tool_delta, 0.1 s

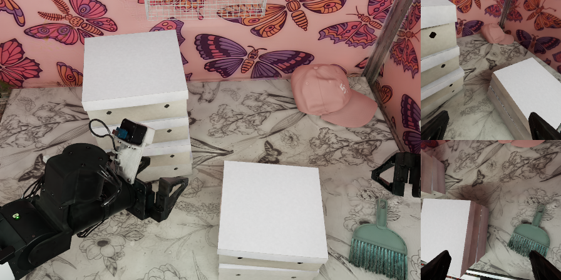R 339 547 351, -31 79 53, 94 35 2, 93. L -77 549 363, 62 42 66, 78 -21 -60, 93. Camera 803, 1 78 62, 100 -1 0

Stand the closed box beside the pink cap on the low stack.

done
